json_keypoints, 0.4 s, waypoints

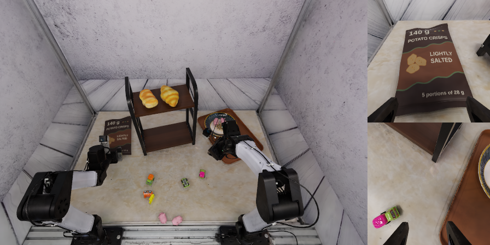R 356 -204 125, 41 34 -85, 73 -67 8, 48. L 388 333 86, 87 11 -48, 11 -99 -4, 87. Camera -130 -59 886, 66 0 -75, -1 -100 -1
{"right": {"points": [307.4, -245.4, 226.8, 331.3, -181.2, 122.6, 381.2, -227.1, 127.9]}, "left": {"points": [284.3, 319.9, 144.1, 394.2, 279.9, 84.1, 382.7, 386.3, 87.8]}}

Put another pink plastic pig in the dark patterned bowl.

{"right": {"points": [224.3, -192.4, 236.0, 213.0, -136.2, 125.2, 279.5, -151.4, 132.0]}, "left": {"points": [284.4, 319.9, 144.2, 394.3, 280.0, 84.2, 382.8, 386.3, 88.0]}}
